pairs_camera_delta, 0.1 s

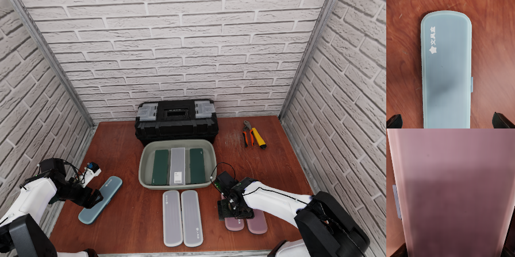R 163 349 766, 4 64 77, 100 -5 -1, 74. L -411 266 765, 18 41 89, 90 29 -31, 86. Camera 822, -3 -68 -73

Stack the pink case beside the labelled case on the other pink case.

R: position x=-2 y=-14 z=-10 rotation rx=+0.5 ry=-0.1 rz=+0.1 grip=-22 | L: position x=+0 y=+0 z=+0 rotation rx=+0.1 ry=+0.1 rz=+0.0 grip=+1
